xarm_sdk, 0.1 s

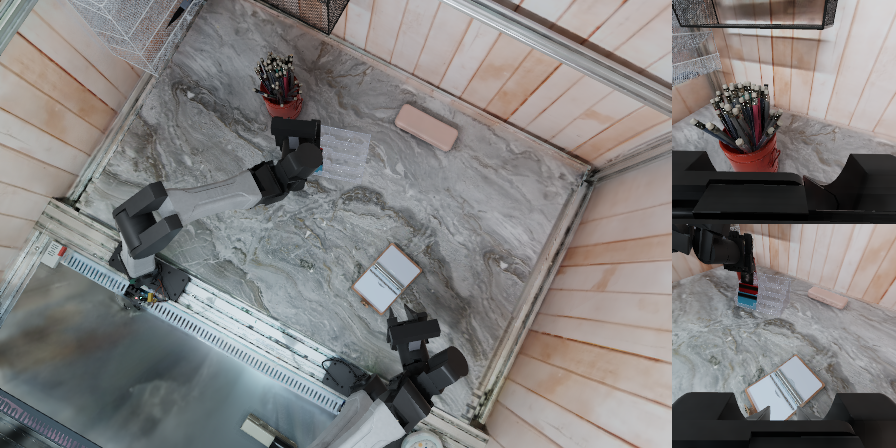R 204 -274 135, 68 55 -49, 63 -78 -1, 31. L 485 129 115, 87 40 -29, 41 -91 -3, 51. Camera 188 -124 1182, 12 6 -99, 47 -88 0
right.set_servo_cartesian([204.0, -274.4, 135.4, -179.0, -60.5, 37.9])
right.set_gripper_position(352)
left.set_servo_cartesian([485.3, 129.0, 115.5, -174.9, -72.9, 19.1])
left.set_gripper_position(585)

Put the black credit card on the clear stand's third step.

right.set_servo_cartesian([203.9, -274.2, 135.5, -178.8, -60.5, 37.8])
right.set_gripper_position(348)
left.set_servo_cartesian([487.2, 118.6, 141.5, -177.4, -80.4, 18.5])
left.set_gripper_position(514)
